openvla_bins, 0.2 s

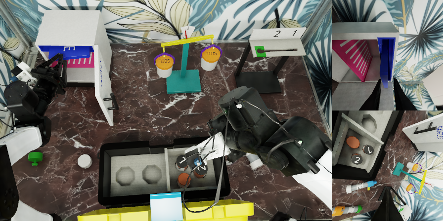R 115 53 627, -33 0 95, -46 -87 -16, 0. L -317 -152 771, 25 -87 42, 0 -43 -90, 26. Camera 843, 0 -45 -89

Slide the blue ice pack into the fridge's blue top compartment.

128 128 128 128 128 128 0 129 128 128 128 128 128 71
